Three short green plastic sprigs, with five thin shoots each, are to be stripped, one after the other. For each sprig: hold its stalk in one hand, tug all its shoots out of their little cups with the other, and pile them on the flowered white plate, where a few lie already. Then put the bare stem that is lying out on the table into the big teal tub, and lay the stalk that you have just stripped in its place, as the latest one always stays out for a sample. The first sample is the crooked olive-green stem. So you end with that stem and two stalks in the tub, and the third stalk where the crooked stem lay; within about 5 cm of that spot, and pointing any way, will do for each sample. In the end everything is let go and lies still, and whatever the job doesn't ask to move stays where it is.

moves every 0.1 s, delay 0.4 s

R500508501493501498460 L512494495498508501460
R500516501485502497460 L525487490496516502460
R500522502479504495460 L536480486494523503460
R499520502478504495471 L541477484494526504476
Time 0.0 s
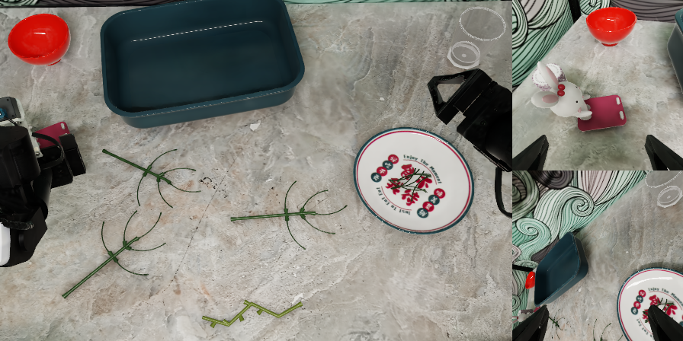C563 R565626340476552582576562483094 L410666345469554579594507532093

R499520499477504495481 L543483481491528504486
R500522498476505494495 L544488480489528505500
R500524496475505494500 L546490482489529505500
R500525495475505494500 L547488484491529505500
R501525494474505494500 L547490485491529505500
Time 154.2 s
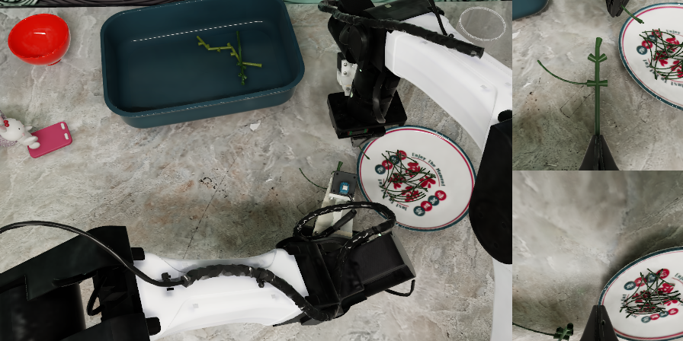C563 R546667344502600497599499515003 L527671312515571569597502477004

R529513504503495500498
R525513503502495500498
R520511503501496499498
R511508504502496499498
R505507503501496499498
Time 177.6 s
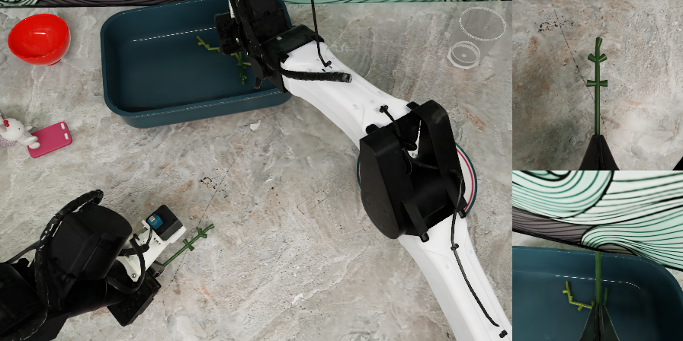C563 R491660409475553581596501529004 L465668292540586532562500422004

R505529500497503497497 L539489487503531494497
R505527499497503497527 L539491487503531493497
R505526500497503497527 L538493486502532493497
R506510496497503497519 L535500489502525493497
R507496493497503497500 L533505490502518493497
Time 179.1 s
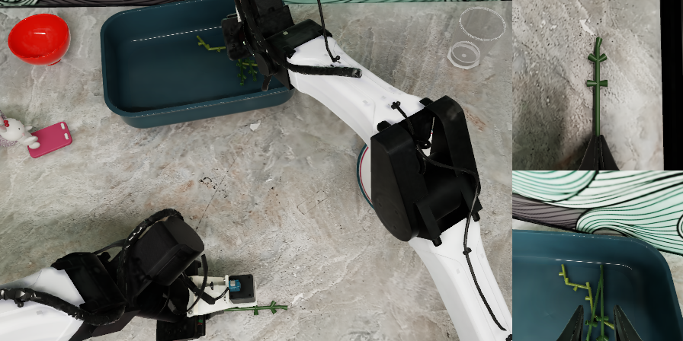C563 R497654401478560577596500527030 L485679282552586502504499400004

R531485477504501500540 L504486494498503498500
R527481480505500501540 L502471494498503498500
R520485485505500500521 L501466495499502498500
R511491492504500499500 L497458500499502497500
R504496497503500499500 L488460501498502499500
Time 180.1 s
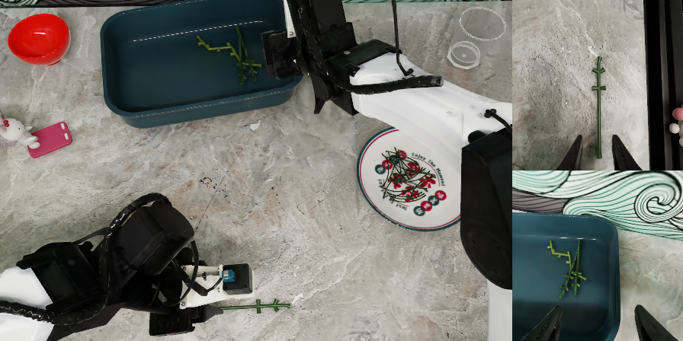C563 R513647387480560577597500525069 L483664285555583504505502400030

L486480497497505499540
R500496500 L489482496497505499540
R501495501 L492483497498504498520
R501497501 L494485497498504498500
L495486498499504497500
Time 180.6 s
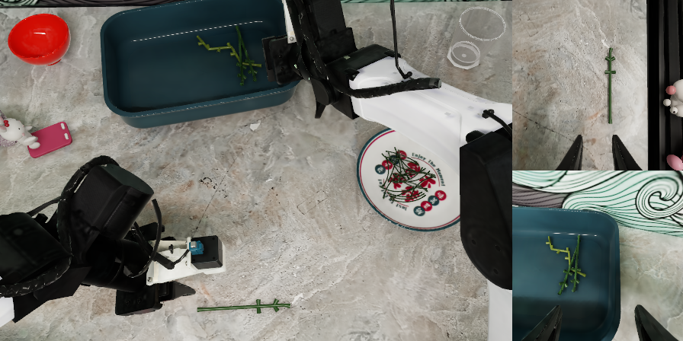C563 R514650386480561577597499526069 L475658288553585503505500400049

L497485499499503497500
L497485499499503497500
R501502500 L497484499499503497500
L499486499499502497500
R500502500 L501489497499502497500
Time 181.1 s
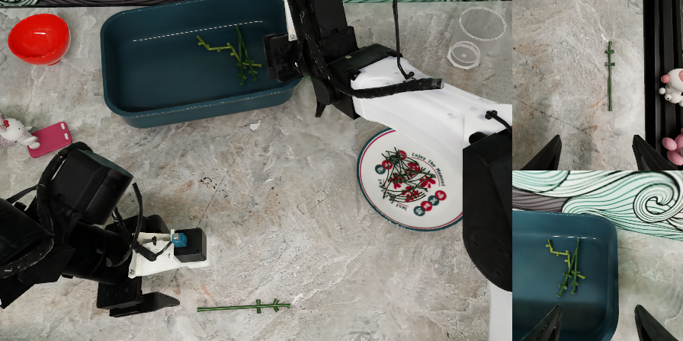C563 R514648386480559578597499525069 L471655289552585501504499400069

R499502499 L503490496499502497500
R500502499 L503491497499502497500
R500502500 L503490497499502497500
L503490497499502497500
L503492498499502497500
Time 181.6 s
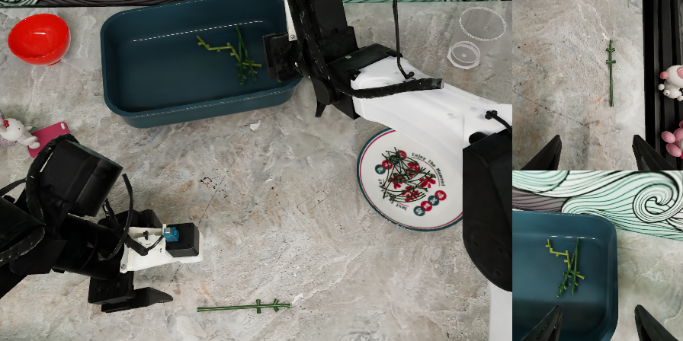C563 R514648386481559578597499525069 L470653290552585501503499400069

L502495499
L501498499
hold
hold
hold
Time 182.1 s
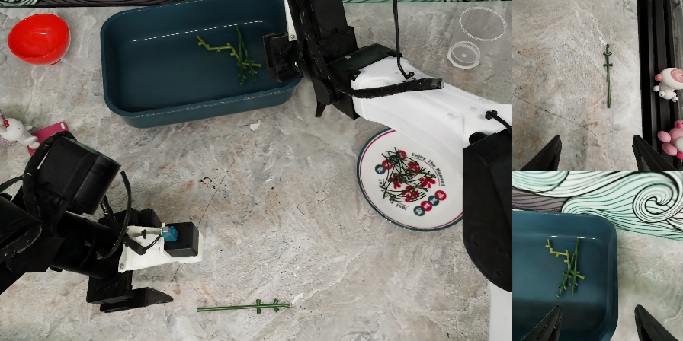C563 R514648386481559578597499525069 L471651289554584499501498400069

hold
hold
hold
hold
hold
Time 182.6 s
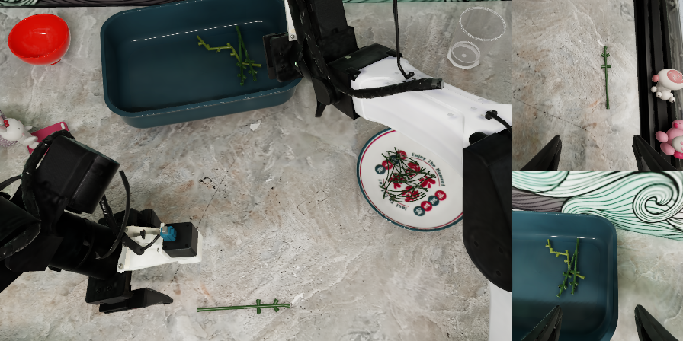C563 R514648386481559578597499525069 L471651289555584499501498400069

hold
hold
hold
hold
hold
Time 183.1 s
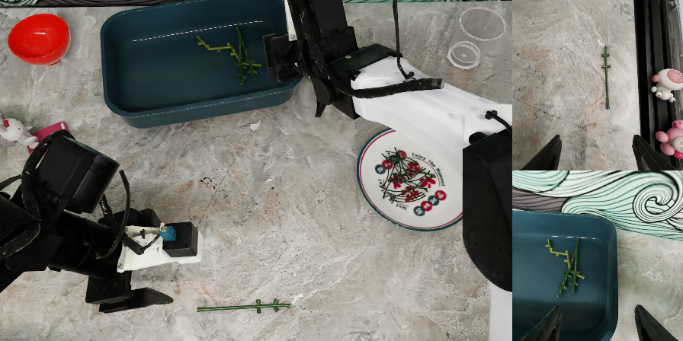C563 R514648386481560578597499525069 L471651289555584499501498400069

hold
hold
hold
hold
hold
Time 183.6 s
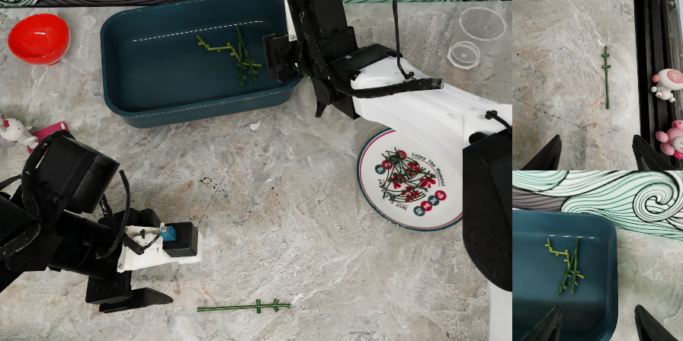C563 R514648386481560578597499525069 L471651289555584499501498400069

done
